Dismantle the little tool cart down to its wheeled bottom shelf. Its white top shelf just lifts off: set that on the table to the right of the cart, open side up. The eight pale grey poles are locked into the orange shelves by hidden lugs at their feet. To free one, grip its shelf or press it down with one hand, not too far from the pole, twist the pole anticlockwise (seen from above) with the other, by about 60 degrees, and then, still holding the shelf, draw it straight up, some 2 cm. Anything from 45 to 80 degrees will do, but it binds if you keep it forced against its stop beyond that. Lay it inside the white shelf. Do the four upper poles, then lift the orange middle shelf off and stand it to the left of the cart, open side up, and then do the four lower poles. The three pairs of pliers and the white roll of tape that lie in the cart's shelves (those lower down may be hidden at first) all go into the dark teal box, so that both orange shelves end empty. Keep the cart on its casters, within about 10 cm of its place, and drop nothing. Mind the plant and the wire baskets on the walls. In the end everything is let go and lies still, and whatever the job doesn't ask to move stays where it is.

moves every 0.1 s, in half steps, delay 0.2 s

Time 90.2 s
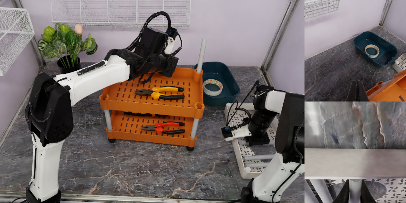C546 R592690377502600505498495600015 L520632425550550571582501442000

R491514458486502508500 L502492501
R489512461487502506500 L501494503
R489504472492502505500 L501494503
R492500482494502504500 L501494503
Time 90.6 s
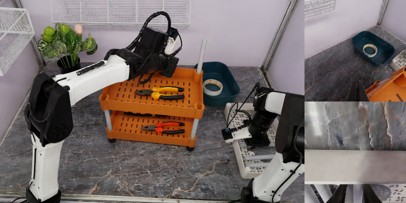C546 R592691375501600502499498600025 L520632424550550570581501441000

R494498487 L501494503
R497498490 L501494503
R498498493 L501494503
R499498497 L501494503
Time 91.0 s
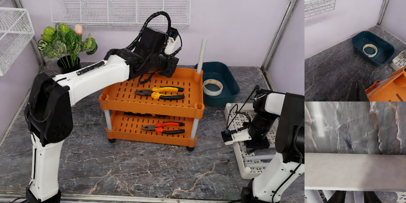C546 R591692373499600500499500600025 L520632424550550570581501441000

L501494503
L501494503
L499494502
L501494503
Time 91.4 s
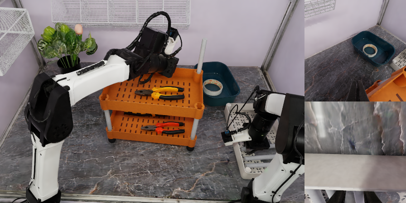C546 R590691372499600499500501600025 L520632424551550570581501441000

R494464498501502503500 L500490500504498495500
R490430494500504506500 L501488496507500494500
R481396505513510511500 L501500496504498495500
R472378521528516517500 L501512498501498498500
R461372528540524529534 L498520499497498501500
R451370532549530540534 L496528499495498502500
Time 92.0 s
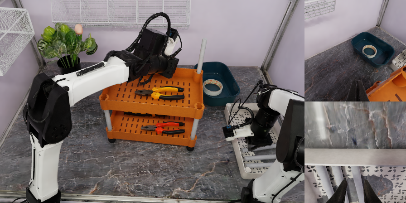C546 R588679372496600505503495600025 L520632424551548571581501441000

R449376543553534546518 L494528498494498504500
R447378553555536551500 L494526498494498504500
R447386554552538554500 L494526498494498504500
R447388554549540556500 L494526498494498504500
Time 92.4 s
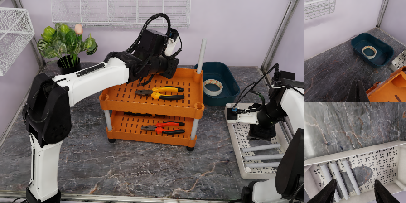C546 R582661375481593531523473594059 L521632424552547571581501441000

R450388558547544555500 L494528498494498504500
R453386561547548555500 L494526498493500506500
R462388565548552553500 L494526498493500506500
R468392565548556553500 L494526498493500506500
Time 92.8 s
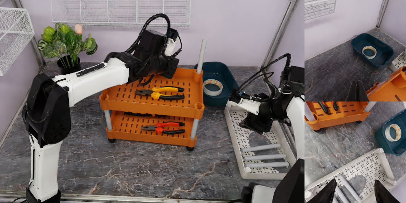C546 R575646378470578555551465579059 L521632424552547572581501441000

R471386570550558554500 L496524499494500504500
R471378575554560555500 L496522499494500504500
R470378583556562556500 L496522499494500504500
R472378590557564557500 L496522499494500504500
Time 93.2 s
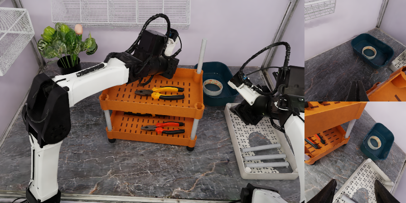C546 R567635383469559574576468557059 L521632424552547572581501441000

R466370592561560558500 L496522499494500504500
R463356591567558558500 L496522499494500504500
R458352587570550557500 L496522499494500504500
R453352583570544557500 L496522499494500504500
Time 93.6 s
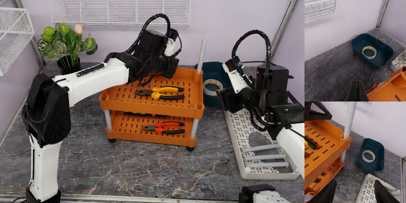C546 R555624393475536590592481533059 L521632424552547572581501441000

R454362579564534555500 L496522499494500504500
R455368573560526551500 L496522499494500504500
R468388571551516541500 L496522499494500504500
R478402569541508533500 L496520499494500504500
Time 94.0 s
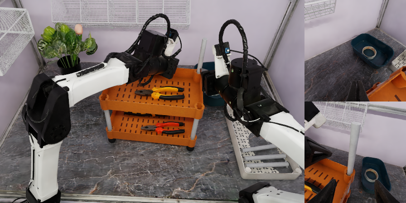C546 R545617403481518597597491521059 L521632424552547572581501441000

R489412562534506524500 L496522499494500504500
R491422557528504515500 L496522499494500504500
R498432544525504512500 L496522499494500504500
R497442535522504511500 L496520499494500504500
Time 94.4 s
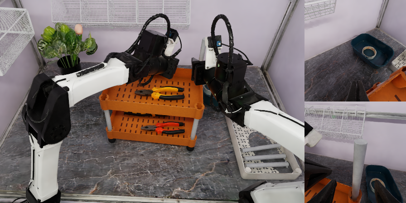C546 R541616413483512598598497517059 L521632424552547572581500441000

R498440523522504511500 L496522499494500504500
R498434516524504511500 L496522499494500504500
R499430514525504512500 L496522499494500504500
R499430513525504512500 L496522499494500504500
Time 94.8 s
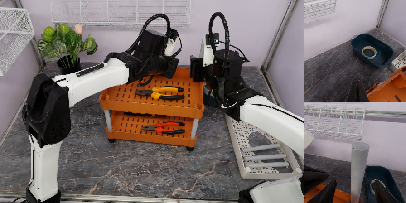C546 R541618415484513598598496517059 L521632424552547572581500441000

R499432513524502511500 L496522499494500504500
R499434513524502511500 L496522499494500504500
R500440511522502511500 L496522499494500504500
R502452507519502507500 L496520499494500504500
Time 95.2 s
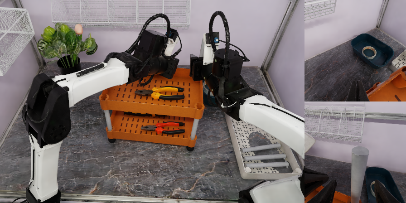C546 R541615416484510598599497517059 L521632424552547572581500441000

R503468503513502505500 L496522499494500504500
R501478503509502504500 L496522499494500504500
R502488501 L496522499494500504500
R502496501 L496520499494500504500
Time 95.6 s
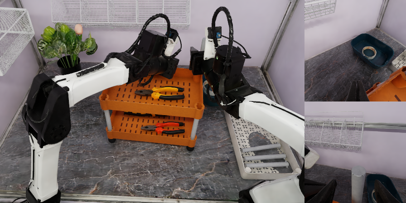C546 R540609417483502599599500517059 L521632424552547572581500441000

L496522499494500504500
R502504501 L496522499494500504500
R500506500 L496522499494500504500
R500504500 L496522499494500504500
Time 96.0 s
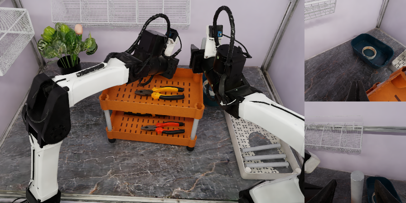C546 R541608417484501599599500516059 L521632424552547572581500441000

R500504500 L496522499494500504500
R500504500 L496522499496500505500
R498504499 L496522499496500505500
R498504499 L496522499494500504500
R500504500 L496522499493500506500
R500504500 L496522499493500506500
R498504499498500499460 L496522499493500506500
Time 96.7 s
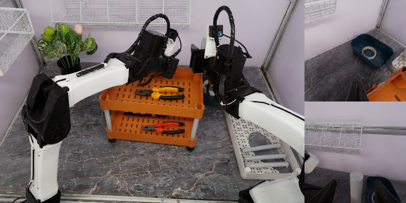C546 R541608417484501599599500516059 L521632424552546572581500441000

R498504499498500499460 L496522499493500506500
R500504500498500499460 L496522499493500506500
R500504500498500499480 L496522499493500506500
R500504500498498499486 L496522499493500506500
